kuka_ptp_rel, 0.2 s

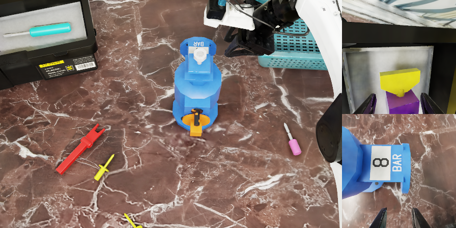R joints 11 141 141 -80 -32 -73, 480 -115 135, 3 55 -83, 100 -5 0, 35. L joints 11 134 130 -69 -13 -93, 507 442 126, 23 27 -93, 93 23 29, 60. Camera 7 -2 857, 41 1 -91, 0 -100 -1

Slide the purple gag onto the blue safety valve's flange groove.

R: GRIP(33.6)
L: PTP_REL {A1 0.07, A2 0.00, A3 -0.12, A4 0.15, A5 0.01, A6 0.07}
L: GRIP(59.9)
